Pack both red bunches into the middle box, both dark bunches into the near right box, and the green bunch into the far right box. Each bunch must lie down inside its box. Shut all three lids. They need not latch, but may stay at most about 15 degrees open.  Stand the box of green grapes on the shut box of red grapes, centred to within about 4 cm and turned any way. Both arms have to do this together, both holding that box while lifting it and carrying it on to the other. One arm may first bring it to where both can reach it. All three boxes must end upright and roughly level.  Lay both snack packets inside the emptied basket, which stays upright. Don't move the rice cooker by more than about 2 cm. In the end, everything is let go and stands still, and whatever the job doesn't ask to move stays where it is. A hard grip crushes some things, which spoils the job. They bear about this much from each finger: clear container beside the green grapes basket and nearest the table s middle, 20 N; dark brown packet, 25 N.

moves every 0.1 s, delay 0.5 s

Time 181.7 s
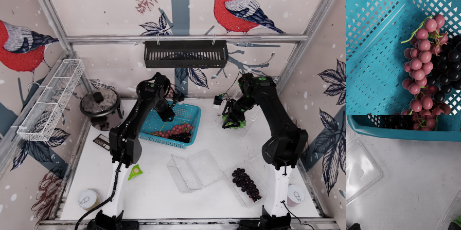C550 R558672382453588500517509598075 L494686398528594519548503412054

L504529498500500502500
L503525496500500502500
L502516494499501503500
L499509493498501503500
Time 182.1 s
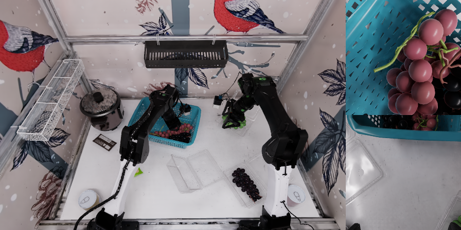C550 R558672382453588500517509598075 L501704399526596511544499410058

L499504493498501503460
L499504493498501503460
L499504494499501503466
L499504495499500503475
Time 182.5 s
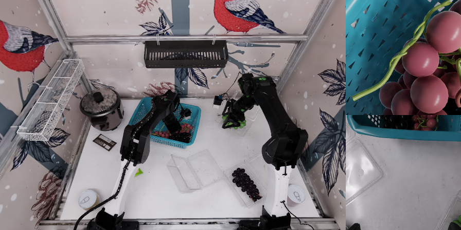C550 R558672382453588500517509598075 L501713398525596510544498410058

L499504495499500503476
L498504495499500503476
L496505491497500504490
L494505487495500504490
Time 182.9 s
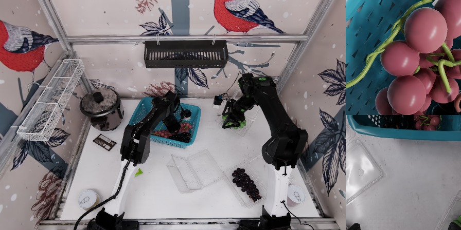C550 R558672382453588500517509598075 L502713398525596509544497410032

L494494487494500504490
L495484488494500503490
L497468492497500501490
L501456499502500498490
